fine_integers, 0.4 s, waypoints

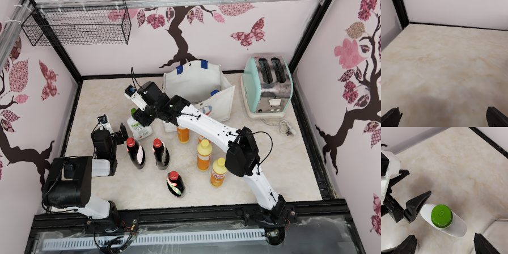R 374 180 213, 42 61 -67, 82 -57 -1, 62. L 383 337 84, 91 18 -38, 19 -98 -2, 89. Camera -136 -8 962, 50 -1 -87, -4 -100 -2
37361,18021,21296,-22816,-11803,-10068,6211,38280,33687,8369,-25037,-2217,-16773,8920

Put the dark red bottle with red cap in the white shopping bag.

34937,16966,23663,-22347,-12060,-10074,6174,38033,35532,8368,-24778,-2796,-16591,8920
